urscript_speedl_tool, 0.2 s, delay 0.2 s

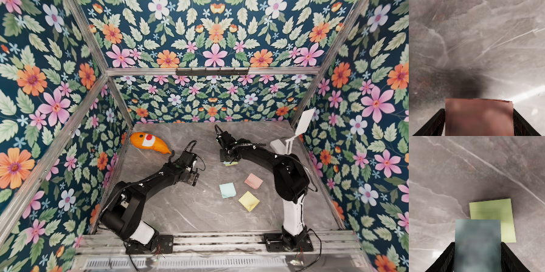R 126 823 530, -1 91 42, 100 0 3, 51. L -87 834 418, 13 91 38, 92 3 -39, 76. Camera 893, -1 77 64, 100 1 0

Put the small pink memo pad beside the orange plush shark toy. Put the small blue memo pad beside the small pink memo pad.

speedl(in_tool([0.011, -0.088, 0.009, 0.11, 0.01, -0.24]), a=5) # right
rq_move(128) # right
speedl(in_tool([0.036, -0.082, 0.021, 0.02, -0.01, -0.01]), a=5) # left
rq_move(59) # left
